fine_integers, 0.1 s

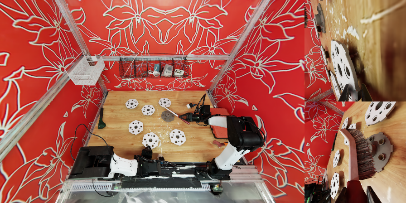R 366 -165 91, 31 88 -37, 34 -46 -82, 30. L 143 94 29, 81 -16 -57, -55 12 -82, 14. Camera -60 64 791, 64 1 -76, 0 -100 -1
36565,-16502,9137,-19838,-1561,-5470,2994,14291,9382,2904,-14781,18290,-9548,1448

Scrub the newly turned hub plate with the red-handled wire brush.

33819,-13619,11885,-18764,-1574,-4309,0,14293,9379,2912,-14772,18291,-9534,1064
